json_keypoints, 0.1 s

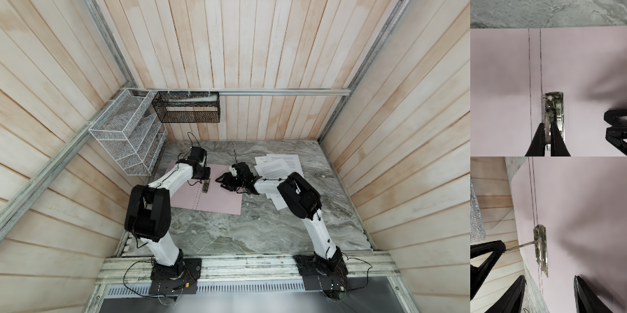R 390 139 33, 23 85 -47, -10 -46 -88, 51. L 416 226 76, 41 -6 -91, -14 -99 -1, 7. Camera -50 62 802, 63 -1 -77, -2 -100 0
{"right": {"points": [362.3, 36.4, 89.5, 393.9, 155.0, 64.5, 386.8, 122.1, 1.5]}, "left": {"points": [366.7, 232.4, 184.8, 414.5, 212.1, 75.8, 418.4, 239.2, 75.9]}}

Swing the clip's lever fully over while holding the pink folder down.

{"right": {"points": [358.1, 35.4, 82.0, 387.8, 153.9, 54.4, 379.3, 119.6, -8.3]}, "left": {"points": [401.1, 231.7, 187.3, 417.1, 217.0, 68.6, 420.2, 241.5, 68.6]}}
